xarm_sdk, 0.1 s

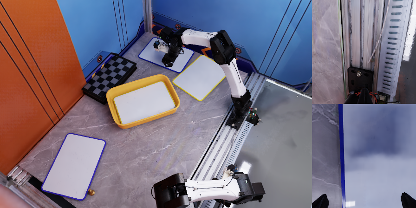R 481 -394 59, 26 -16 -95, 8 -98 19, 86. L -52 178 104, 39 -14 -91, -92 -4 -38, 0. Camera -39 547 1175, 31 -47 -83, -84 -54 -1
right.set_servo_cartesian([481.3, -393.8, 58.9, 168.8, -14.3, 7.2])
right.set_gripper_position(793)
left.set_servo_cartesian([-52.2, 177.7, 104.2, -157.1, -8.5, -90.9])
left.set_gripper_position(0)

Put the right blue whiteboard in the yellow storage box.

right.set_servo_cartesian([479.3, -397.1, 37.1, 169.0, -14.2, 7.1])
right.set_gripper_position(805)
left.set_servo_cartesian([-52.1, 177.8, 104.2, -157.1, -8.5, -90.9])
